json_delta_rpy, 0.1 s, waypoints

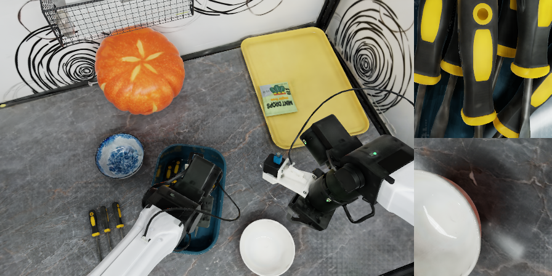R 220 -213 121, -1 31 -95, 55 -79 -26, 25. L 320 -16 29, 25 -11 -96, -47 -88 -2, 4. Camera 148 -3 754, 41 -13 -90, -31 -95 0

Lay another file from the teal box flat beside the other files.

{"right": {"position": {"x": 0.4, "y": -0.2, "z": 0.2}, "rotation": {"roll": 0.4, "pitch": 0.3, "yaw": -0.8}, "grip": 0.30}, "left": {"position": {"x": -3.9, "y": 1.3, "z": 67.5}, "rotation": {"roll": -1.2, "pitch": -0.7, "yaw": -0.2}, "grip": 0.00}}
